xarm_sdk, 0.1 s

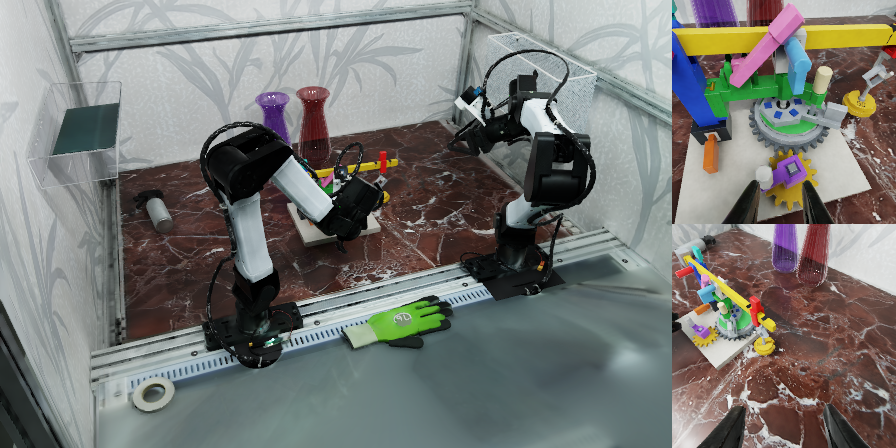R 235 -267 221, 64 58 -50, 67 -74 0, 52. L 220 34 91, 88 -23 -42, -24 -97 4, 29. Camera -805 397 861, 76 -26 -60, -32 -95 0
right.set_servo_cartesian([234.7, -266.5, 220.5, 179.8, -59.8, 42.5])
right.set_gripper_position(467)
left.set_servo_cartesian([220.2, 34.3, 91.2, 174.5, -64.7, -8.8])
left.set_gripper_position(264)

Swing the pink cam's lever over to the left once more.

right.set_servo_cartesian([234.6, -266.4, 220.4, 179.8, -59.8, 42.4])
right.set_gripper_position(471)
left.set_servo_cartesian([211.8, 42.4, 114.7, 197.7, -64.5, -25.6])
left.set_gripper_position(267)
